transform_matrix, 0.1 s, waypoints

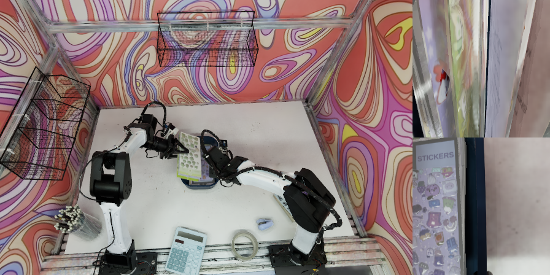R 335 -44 66, 51 7 -86, -5 -99 -11, 6. L 394 99 107, -7 -85 -51, 4 -52 85, 21. Camera -84 30 937, 55 -3 -83, -5 -100 0
right matrix: 0.857 -0.050 0.513 0.335 -0.100 -0.993 0.069 -0.044 0.506 -0.110 -0.855 0.066; gripper: 0.006
left matrix: 0.997 0.037 -0.073 0.394 -0.044 -0.518 -0.854 0.099 -0.069 0.854 -0.515 0.107; gripper: 0.021

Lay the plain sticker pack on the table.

right matrix: 0.871 -0.052 0.489 0.330 -0.087 -0.995 0.049 -0.048 0.484 -0.085 -0.871 0.059; gripper: 0.000
left matrix: 0.998 -0.004 -0.057 0.394 -0.053 -0.468 -0.882 0.106 -0.023 0.884 -0.467 0.141; gripper: 0.000
